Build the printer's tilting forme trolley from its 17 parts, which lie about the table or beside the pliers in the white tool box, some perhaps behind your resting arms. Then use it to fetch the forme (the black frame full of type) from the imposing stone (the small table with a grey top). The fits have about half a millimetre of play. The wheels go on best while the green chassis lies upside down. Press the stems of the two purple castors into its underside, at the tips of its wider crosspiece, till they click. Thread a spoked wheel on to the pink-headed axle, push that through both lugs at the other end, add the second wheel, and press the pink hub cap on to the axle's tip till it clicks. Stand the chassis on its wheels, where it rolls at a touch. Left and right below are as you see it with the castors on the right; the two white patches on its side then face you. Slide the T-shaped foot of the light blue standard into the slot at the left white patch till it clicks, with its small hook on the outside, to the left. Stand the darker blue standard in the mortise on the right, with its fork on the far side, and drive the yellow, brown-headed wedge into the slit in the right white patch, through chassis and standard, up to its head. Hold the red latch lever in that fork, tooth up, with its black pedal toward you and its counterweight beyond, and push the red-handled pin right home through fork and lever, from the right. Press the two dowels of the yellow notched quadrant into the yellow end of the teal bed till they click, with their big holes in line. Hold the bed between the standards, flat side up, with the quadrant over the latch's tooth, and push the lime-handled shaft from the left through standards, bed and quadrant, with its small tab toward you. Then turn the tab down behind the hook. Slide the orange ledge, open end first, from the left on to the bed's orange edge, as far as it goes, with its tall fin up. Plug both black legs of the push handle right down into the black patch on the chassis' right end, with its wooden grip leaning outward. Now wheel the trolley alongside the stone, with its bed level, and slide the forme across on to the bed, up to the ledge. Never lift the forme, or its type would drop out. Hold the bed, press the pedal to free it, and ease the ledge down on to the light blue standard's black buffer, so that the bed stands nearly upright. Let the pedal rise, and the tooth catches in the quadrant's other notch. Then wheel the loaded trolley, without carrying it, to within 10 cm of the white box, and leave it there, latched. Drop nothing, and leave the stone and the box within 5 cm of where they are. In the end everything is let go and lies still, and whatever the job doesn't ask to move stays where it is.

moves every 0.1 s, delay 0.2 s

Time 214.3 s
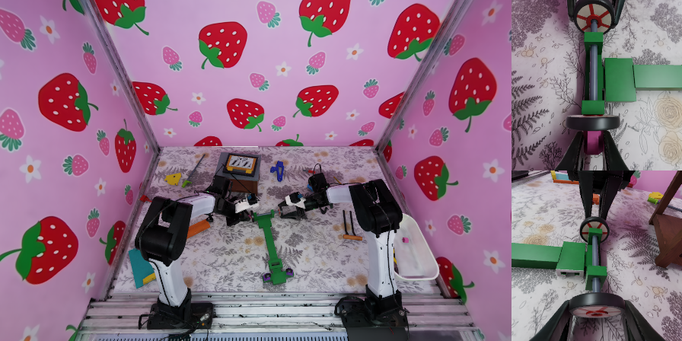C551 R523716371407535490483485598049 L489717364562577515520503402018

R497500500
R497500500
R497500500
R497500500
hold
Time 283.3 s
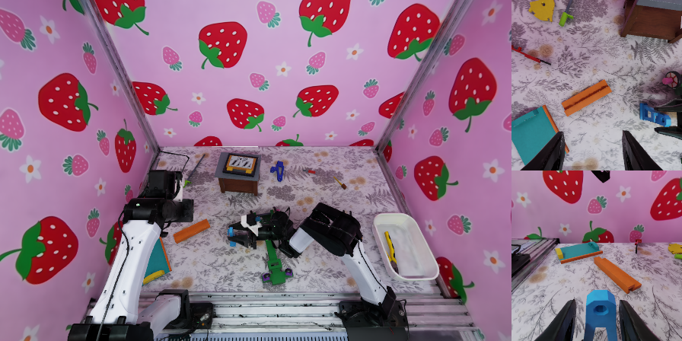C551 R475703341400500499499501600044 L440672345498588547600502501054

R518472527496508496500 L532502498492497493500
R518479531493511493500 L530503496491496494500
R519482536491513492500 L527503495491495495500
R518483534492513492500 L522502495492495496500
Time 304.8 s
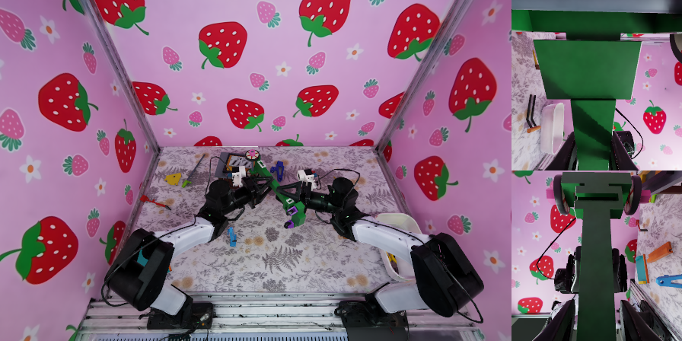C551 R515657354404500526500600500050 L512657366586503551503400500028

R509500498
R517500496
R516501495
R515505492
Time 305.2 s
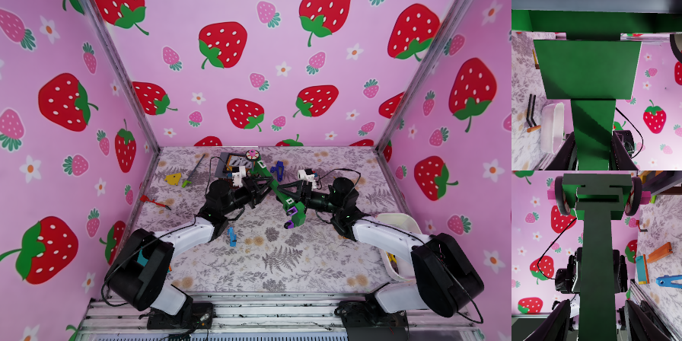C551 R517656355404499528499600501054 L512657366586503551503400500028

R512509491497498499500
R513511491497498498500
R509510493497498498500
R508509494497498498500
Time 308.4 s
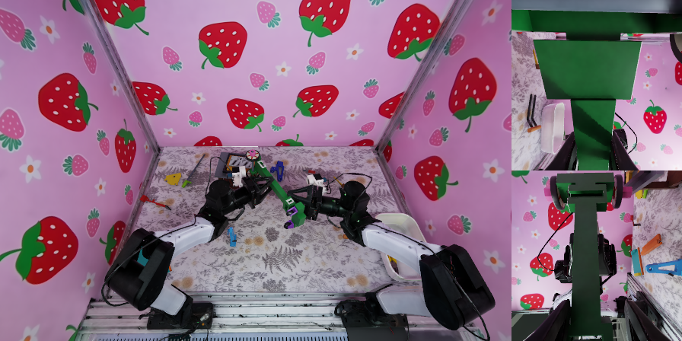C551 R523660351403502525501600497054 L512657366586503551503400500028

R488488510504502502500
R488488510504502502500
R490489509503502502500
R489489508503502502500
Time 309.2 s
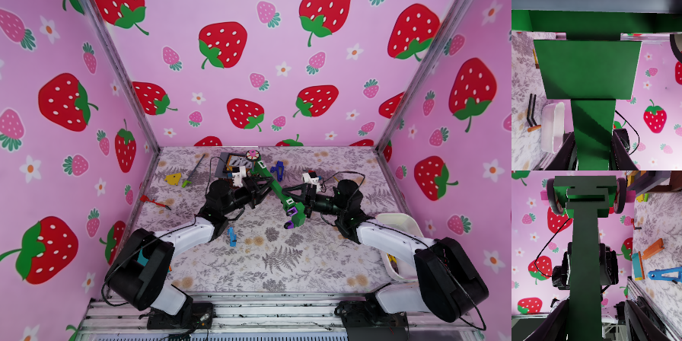C551 R519659354404502526501600497054 L512657366586503550503400500028

R491489505503500502500
R493489504503500502500
R493489503503500503500
R493489503503500502500
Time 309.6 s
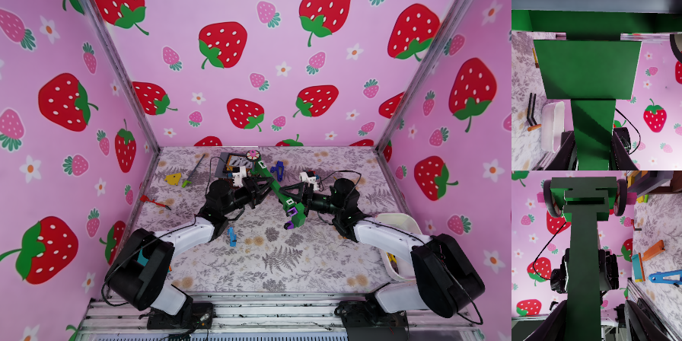C551 R517660355404502527502600497054 L512657365587503550503400500028

R493489503503500502500
R495491502503500502500
R497494501
R500498502
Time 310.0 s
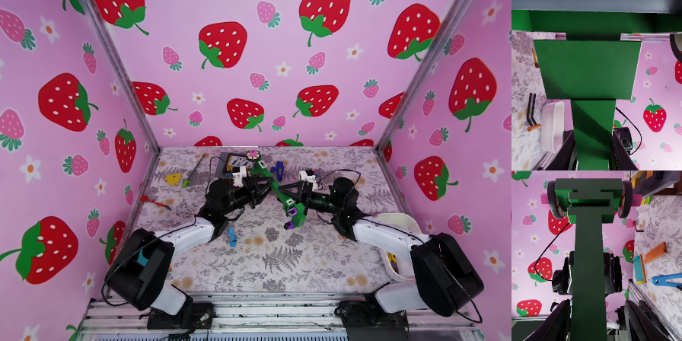C551 R516658355404501527501600499054 L512657365587503550503400500028

R501500503
R501500502
R501500502
R501501502
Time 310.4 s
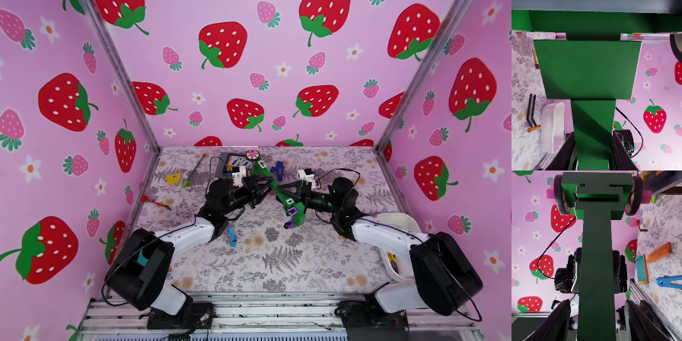C551 R515657355403499526500600501054 L512657366586503551503400500028

R501501501
R501501501
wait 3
R501500501499500500460
R501500501499500500460
R500500500500500500460
R500500499500499500460
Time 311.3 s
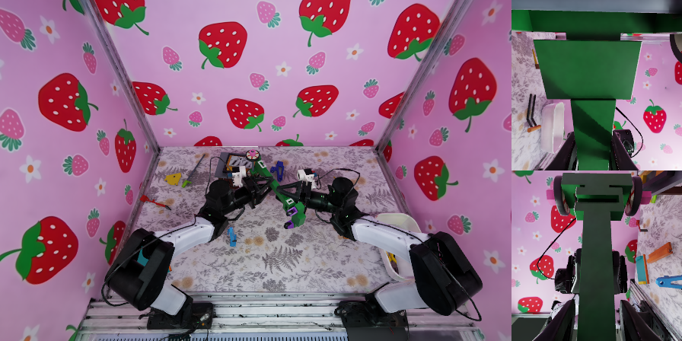C551 R515657355403499526499600501045 L512657366586503551503400500028

R500500500500500500460
hold
hold
R500500500500500500514
R500500500500500500510
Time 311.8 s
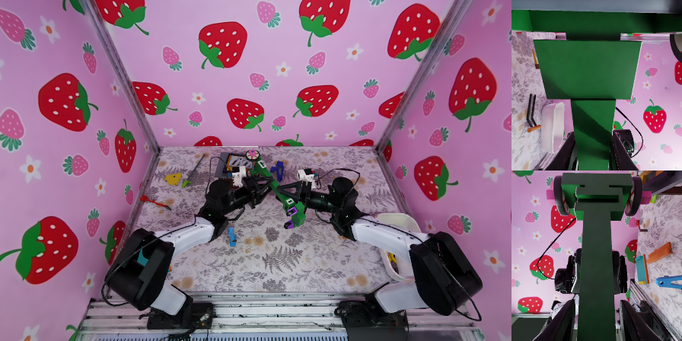C551 R515657355403499526500600501045 L512657366586503551503400500028

R500501500500500500509
hold
R509501498
R517501496
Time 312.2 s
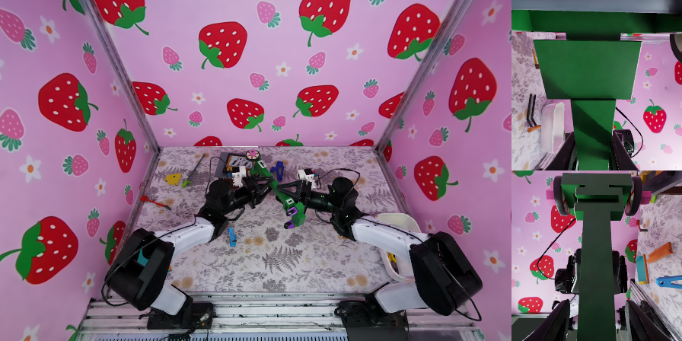C551 R515657355404499526499600500055 L512657366586503551503400500028

R516501495
R517501490
R515501486500497500500
R515503486499496499500
R511504488499497499500
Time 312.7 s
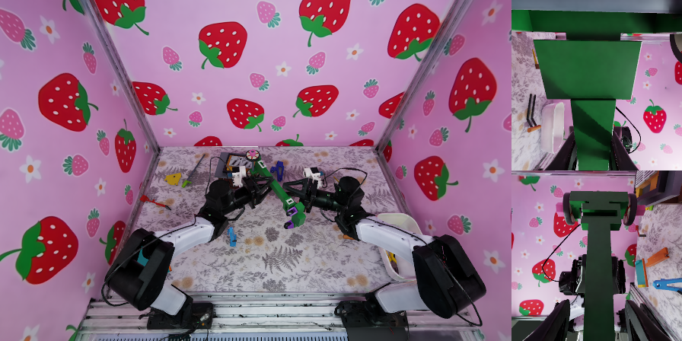C551 R520656356404499529499600501055 L512657366586503551503400500028

R509505488498497499500
R508508487498497499500
R509508487498497499500
R510507488498498499500
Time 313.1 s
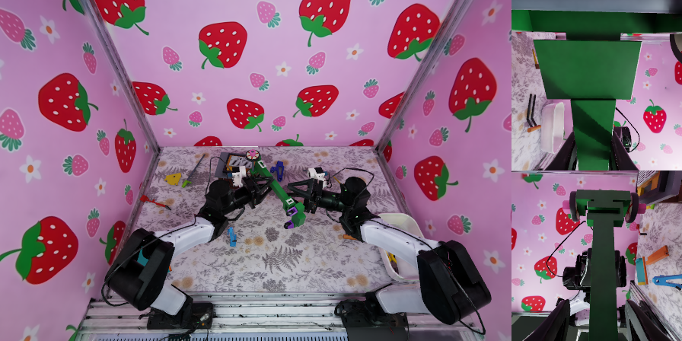C551 R523655355404498528498600502055 L512657366586503551503400500028

R510505488498497499500
R509505489498497499500
R506506490498497499500
R503508490498498499500
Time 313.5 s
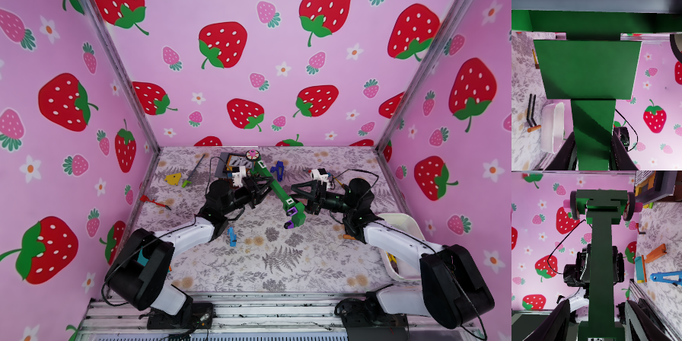C551 R526655354404498528498600502055 L512657366586503551503400500028

R501508490497498499500
R501507491498498499500
R501506492
R501506492
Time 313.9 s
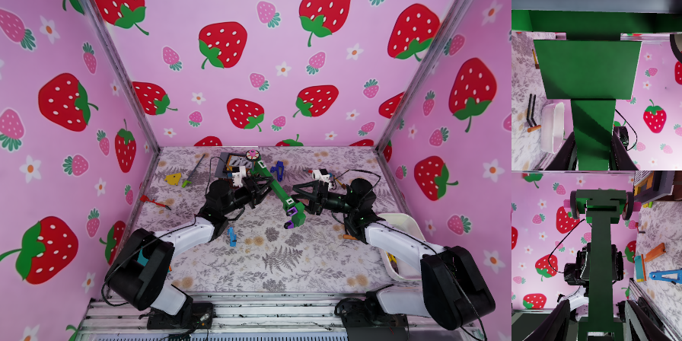C551 R527656354404498528499600502055 L512657366586503551503400500028

R501505493
R500503495
R500502497
hold
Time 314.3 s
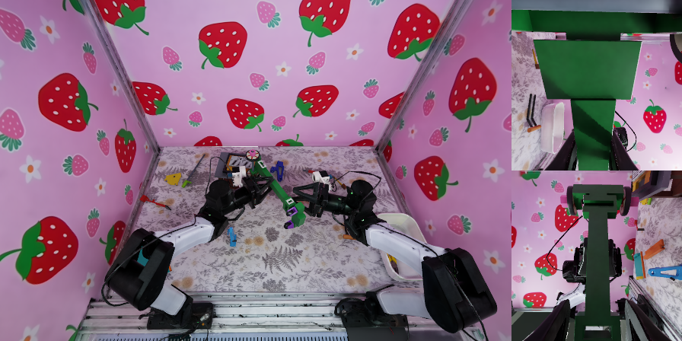C551 R527657352404499526499600501055 L512657366586503551503400500028

hold
hold
hold
hold
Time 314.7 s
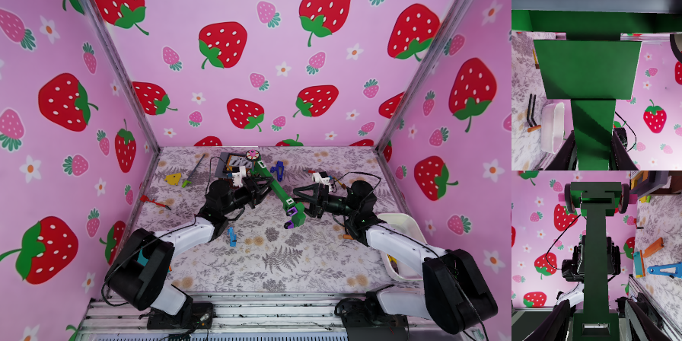C551 R527657352403499526499600500055 L512657366586503551503400500028

R497499501
R494499502
R492499503
R490499504
R490499506
R490499508
R490497510
R489495510501503500500
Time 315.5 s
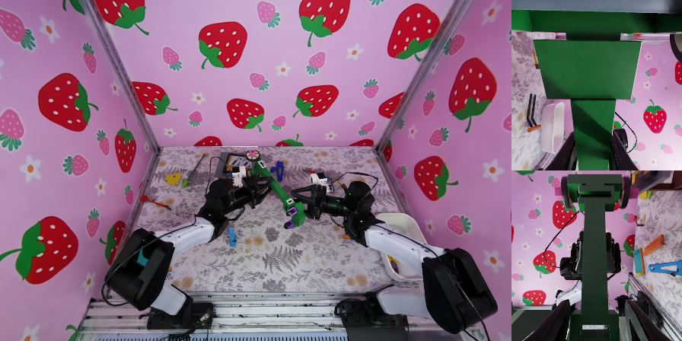C551 R525658351403500524499600499055 L512657366586503551503400500028

R488493511502503501500
R490494510502503501500
R491495511502503501500
R490493511502503501500
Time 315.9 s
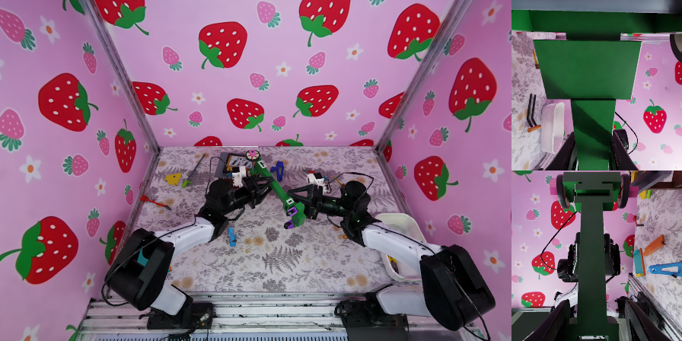C551 R522659351403501525500600498055 L512657366586503551503400500028

R489491511503502501500
R488491511503502501500
R490492510503502501500
R490493509502502501500
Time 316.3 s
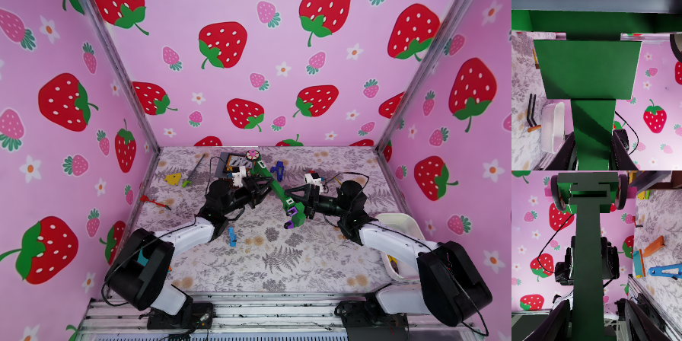C551 R521659352403501525500600498055 L512657366586503551503400500028

R488493508503501501500
R487492508503501501500
R486493508503501502500
R488492507503501502500
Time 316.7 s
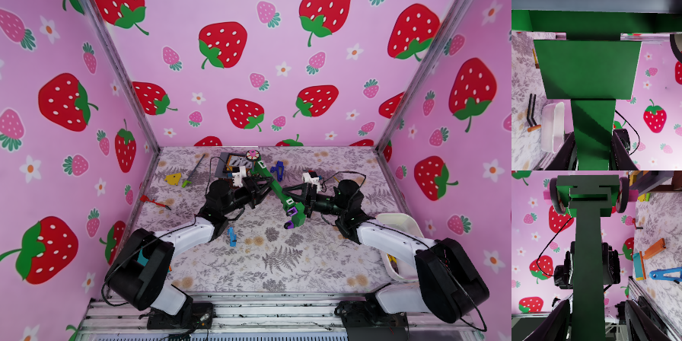C551 R519659353404501526501600498055 L512657365586503550503400500028

R490492505503500502500
R492491504503500502500
R493490503503499502500
R493490503503499502500
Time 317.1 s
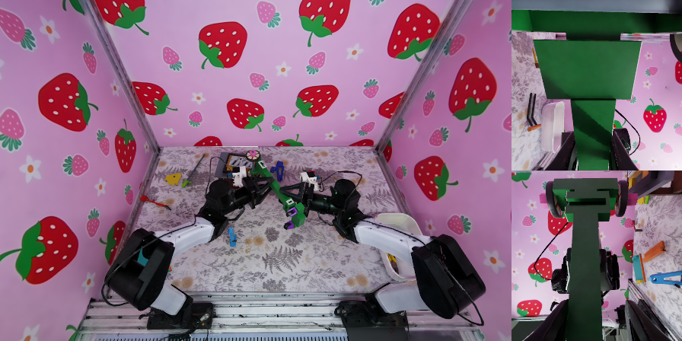C551 R517659354404502528501600498055 L512657365587503550503400500028

R493490503503499502500
R494491502502499502500
R497495501
R500498503
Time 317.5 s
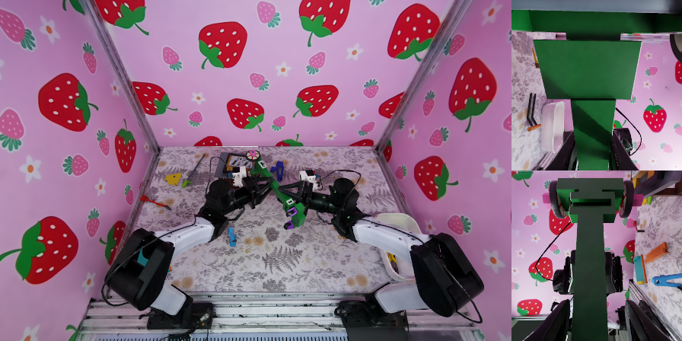C551 R516658355404500527500600499055 L512657365586503550503400500028

R502501503
R502501502
R502500502
R502500501
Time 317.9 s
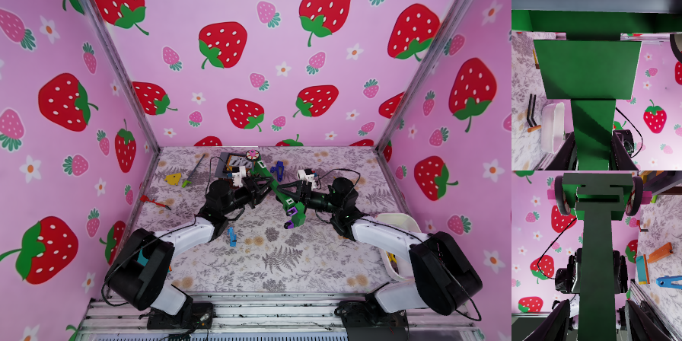C551 R515657355404499526499600501055 L512657366586503551503400500028

hold
hold
R500500500500500499460
R500501500500500499460
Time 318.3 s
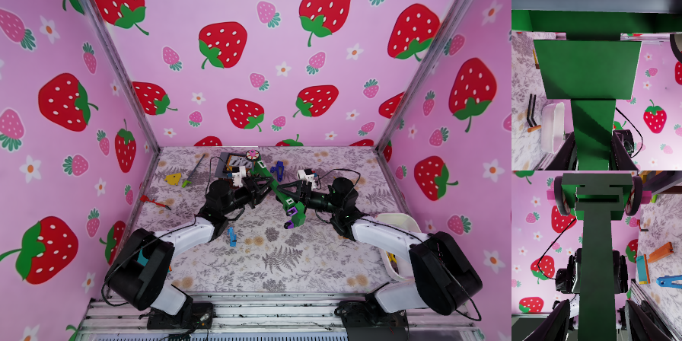C551 R515657355404499526499600500055 L512657366586503551503400500028

R500500500500500500460
R500500500500500500460
R500500500500500500460
hold
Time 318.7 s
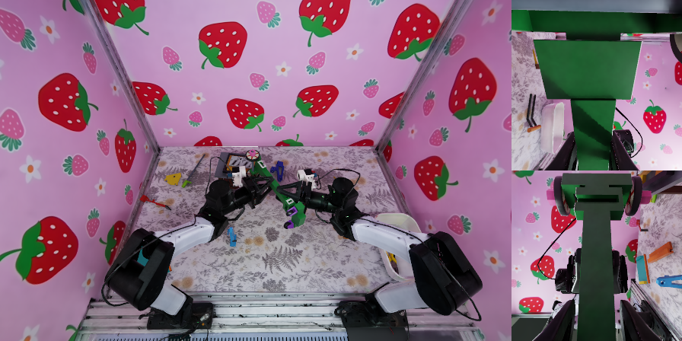C551 R515657355403499526499600500045 L512657366586503551503400501028

R500500500500500500514
R500501500500500500509
R500500500500500500509
hold
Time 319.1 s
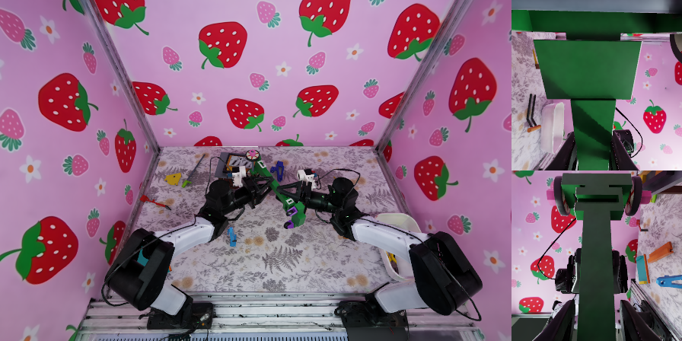C551 R515657355403499526499600500050 L512657366586503551503400500028

R509501498
R517501496
R516501496
R517503491
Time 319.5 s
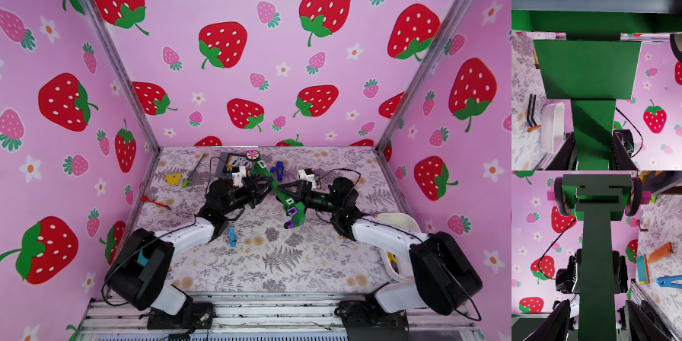C551 R517657356404499527499600500054 L512657366586503551503400500028

R515506488
R515508487
R511507490
R509507490
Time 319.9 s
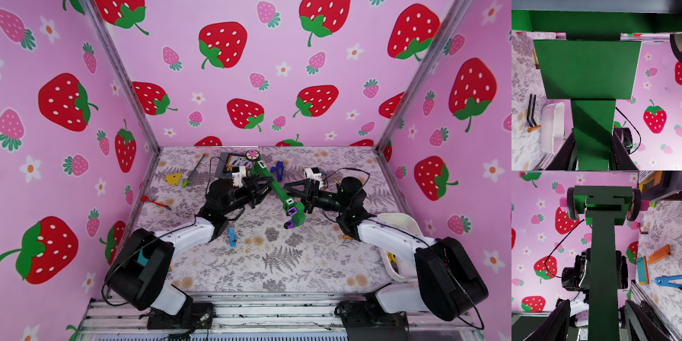C551 R521655355404498528498600501054 L512657366586503551503400500028

R509508491
R510509491
R511507491
R510507490
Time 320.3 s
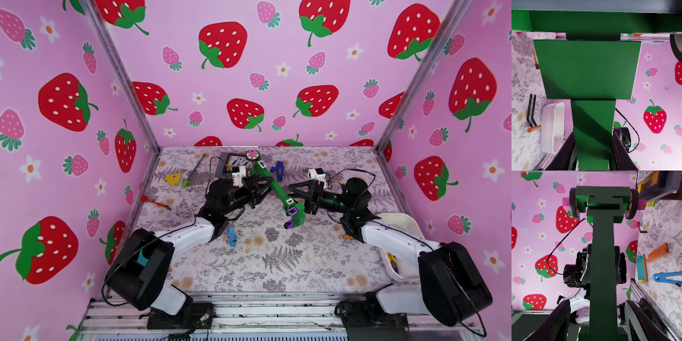C551 R524655354404498527498600502054 L512657366586503551503400500028

R509508490
R505508491
R503509493
R502508494
